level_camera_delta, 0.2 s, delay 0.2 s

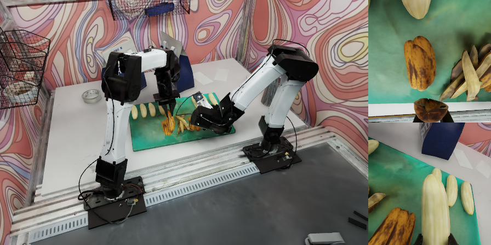R 82 625 758, -21 38 90, 84 -40 36, 24. L -68 624 745, 9 98 -20, 96 -4 28, 16. Camera 709, -1 67 74, 100 1 0

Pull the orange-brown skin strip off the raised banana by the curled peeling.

R500500500500500500499 L498506502501503504514
